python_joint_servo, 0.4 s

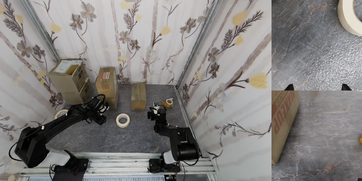R joints 4 86 24 34 -1 -5, 380 -271 78, 87 9 -48, 14 -99 7, 95. L joints -29 84 61 -49 4 2, 274 143 115, 25 -20 -95, -54 -84 3, 54. Camera -111 -86 883, 67 -2 -75, 0 -100 3
right.servo_j([0.073, 1.497, 0.410, 0.594, -0.020, -0.092])
right.gripper.move(0.095)
left.servo_j([-0.500, 1.458, 1.068, -0.852, 0.061, 0.028])
left.gripper.move(0.054)

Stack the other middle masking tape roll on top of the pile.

left.servo_j([-0.672, 1.587, 1.161, -0.802, -0.039, -0.177])
left.gripper.move(0.055)
